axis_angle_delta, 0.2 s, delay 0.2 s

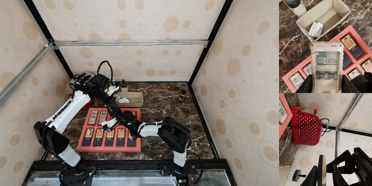R 302 133 218, 64 77 0, -15 13 98, 28. L 347 120 236, 35 -27 -90, -62 -78 -1, 48. Camera -129 -55 885, 64 -1 -77, -1 -100 0

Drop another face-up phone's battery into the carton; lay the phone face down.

right position: -0.8 -0.9 0.2; rotation: 0.06 -0.99 -0.08 0.4; gripper: 5.6
left position: -0.1 0.0 0.5; rotation: -0.39 -0.92 -0.04 0.9; gripper: 3.7
